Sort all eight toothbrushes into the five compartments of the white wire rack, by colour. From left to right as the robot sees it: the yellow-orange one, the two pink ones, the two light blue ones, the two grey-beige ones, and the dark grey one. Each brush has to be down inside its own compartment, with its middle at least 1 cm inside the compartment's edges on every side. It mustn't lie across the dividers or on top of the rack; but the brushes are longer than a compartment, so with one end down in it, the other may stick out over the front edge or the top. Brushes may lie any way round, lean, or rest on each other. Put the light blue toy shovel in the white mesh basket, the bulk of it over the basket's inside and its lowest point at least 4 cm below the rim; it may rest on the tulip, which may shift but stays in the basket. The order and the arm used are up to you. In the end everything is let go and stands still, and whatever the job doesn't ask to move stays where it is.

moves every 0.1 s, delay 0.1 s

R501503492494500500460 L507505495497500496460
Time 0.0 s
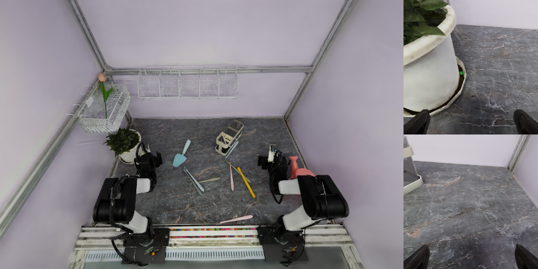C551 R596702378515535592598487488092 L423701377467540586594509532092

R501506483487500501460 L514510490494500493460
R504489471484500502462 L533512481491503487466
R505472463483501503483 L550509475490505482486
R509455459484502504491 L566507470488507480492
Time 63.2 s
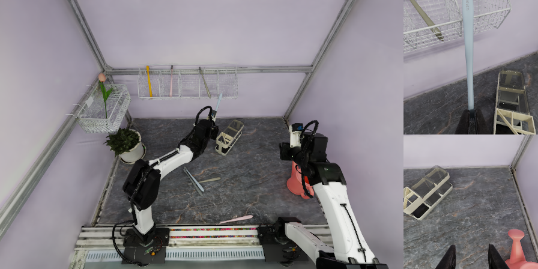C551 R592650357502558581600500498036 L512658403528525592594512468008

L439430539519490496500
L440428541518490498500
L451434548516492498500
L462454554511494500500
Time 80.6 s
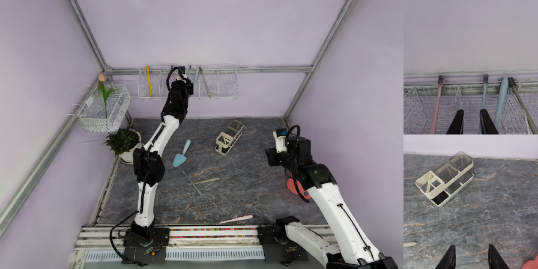C551 R574658353486564576599503516036 L477614436498489599600505503019

R433537491493486502500 L492533426485508506516
R432538492493487501500 L480554433477508507509
R431539492493488500500 L474565435472508508500
R431539491494490499500 L467568434469507506500
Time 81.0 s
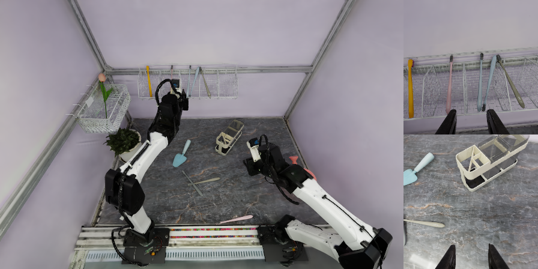C551 R550671348470571564593505537036 L473618409504501600600508496034

R430538491495492499500 L465569431468506505500
R431540490496494498500 L466568429467505503500
R432540489496495497500 L467570427466504501500
R432539489497497496500 L468570427466502499500
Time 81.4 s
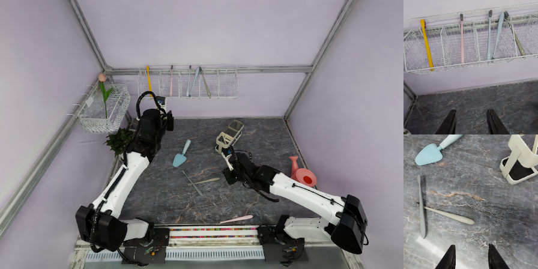C551 R529683343465577554587505550036 L460629389506523597599510492034

R431534490498498496500 L468570426466501498500
R432528492499499497500 L469564432469498496500
R437527492500500497500 L471558438472496495500
R454521495500501497500 L479545458479496496500
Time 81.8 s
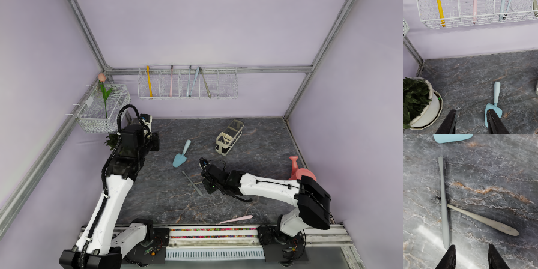C551 R505700336467583545582501557036 L445642364503547588600505494034

R468515496501501498500 L486534475485497497500
R485507500 L495527489489500498500
R493502502 L500523495492501498500
R497501503 L503520497493502499500
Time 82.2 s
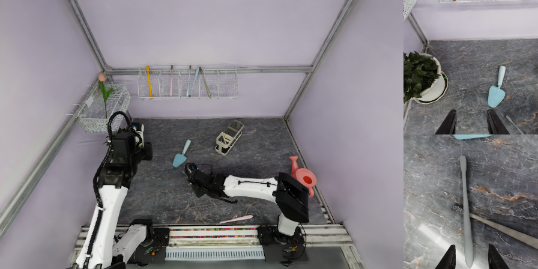C551 R495704334468584544581500559036 L440646356501555583600502498034

R498502502 L503519498494501499500
R498502502 L502517498495501499500
R498502502 L502517499495501500500
R498502501 L502513499496501500500
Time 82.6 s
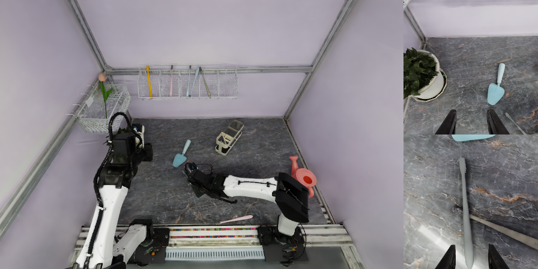C551 R494704335468584545582500558036 L440649356501557582600501498034

R499502500 L502507500
R500501500 L501504500
L501503501
L501503501
